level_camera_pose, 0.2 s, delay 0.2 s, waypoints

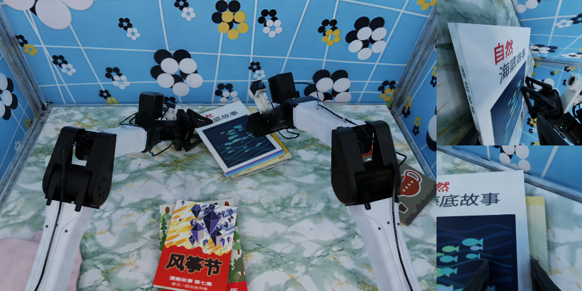R 116 687 723, -34 75 57, 89 6 45, 45. L -35 678 695, 83 38 41, 33 -93 18, 58. Camera 716, 0 73 68, 100 0 0
R529672431466575557589506545045 L491670424583538541533407518058

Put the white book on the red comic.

R528673428465577553588508546045 L492671425582538542533408520042
